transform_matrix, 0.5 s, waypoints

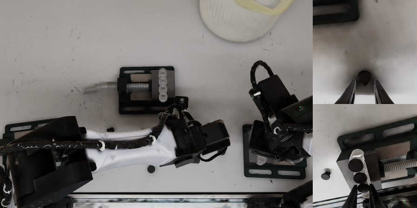R 139 -239 67, 0 0 -100, -28 -96 0, 17. L 158 -41 15, 25 -2 -97, -9 -100 0, 27. Camera -34 3 878, 33 1 -94, 0 -100 -1
right matrix: 0.960 -0.280 -0.002 0.139 -0.280 -0.960 0.000 -0.239 -0.002 0.001 -1.000 0.067; gripper: 0.017
left matrix: 0.965 -0.087 0.246 0.158 -0.084 -0.996 -0.022 -0.041 0.247 0.001 -0.969 0.015; gripper: 0.027

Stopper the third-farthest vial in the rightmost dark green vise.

right matrix: 0.958 -0.288 -0.010 0.139 -0.288 -0.958 0.006 -0.239 -0.012 -0.003 -1.000 0.067; gripper: 0.030
left matrix: 0.966 -0.089 0.244 0.157 -0.086 -0.996 -0.025 -0.042 0.245 0.003 -0.969 0.016; gripper: 0.000
